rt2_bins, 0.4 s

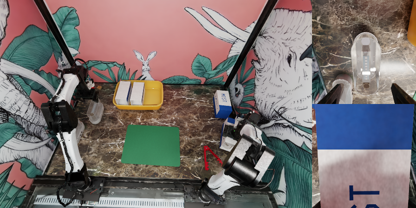R 309 -485 73, 35 -11 -93, -30 -95 -1, 79. L 441 386 144, 8 1 -100, 5 -100 -1, 79. Camera -106 -73 878, 60 5 -80, 8 -100 0

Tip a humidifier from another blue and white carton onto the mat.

0 126 131 142 129 129 133 53 128 128 128 128 128 128 39
